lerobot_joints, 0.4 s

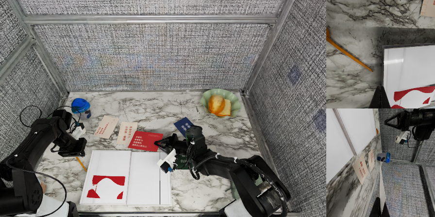R joints 28 87 31 36 -41 -101, 285 -26 156, 32 91 -26, 10 24 97, 1. L joints 8 86 63 -66 10 6, 258 307 109, 4 -18 -98, 1 -98 18, 0. Camera -124 -53 888, 64 0 -77, 0 -100 0
{"right_j1.pos": 28.4, "right_j2.pos": 86.5, "right_j3.pos": 31.4, "right_j4.pos": 36.4, "right_j5.pos": -40.8, "right_j6.pos": -100.6, "right_grip.pos": 1, "left_j1.pos": 7.6, "left_j2.pos": 86.5, "left_j3.pos": 63.4, "left_j4.pos": -66.0, "left_j5.pos": 10.4, "left_j6.pos": 6.2, "left_grip.pos": 0}

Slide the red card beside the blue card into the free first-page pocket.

{"right_j1.pos": 26.2, "right_j2.pos": 101.7, "right_j3.pos": 29.5, "right_j4.pos": 47.4, "right_j5.pos": -61.6, "right_j6.pos": -111.0, "right_grip.pos": 0, "left_j1.pos": 8.0, "left_j2.pos": 87.0, "left_j3.pos": 61.7, "left_j4.pos": -67.0, "left_j5.pos": 9.1, "left_j6.pos": 7.0, "left_grip.pos": 0}
